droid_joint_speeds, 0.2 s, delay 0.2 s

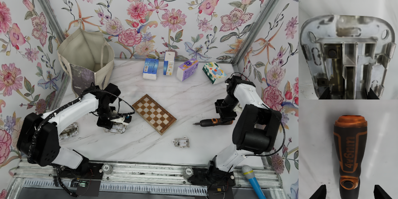R joints -13 97 70 -65 1 69, 280 -370 77, -4 -1 -100, -99 -15 4, 61. L joints -27 83 58 -65 1 67, 208 195 86, -1 -1 -100, -100 6 1, 42. Camera -150 -14 859, 55 2 -83, 4 -100 0

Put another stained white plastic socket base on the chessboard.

[0.00, 0.00, 0.00, 0.00, 0.00, 0.00, 0.35, -0.31, 0.97, 1.26, -0.35, -0.02, 0.21, 1.00]
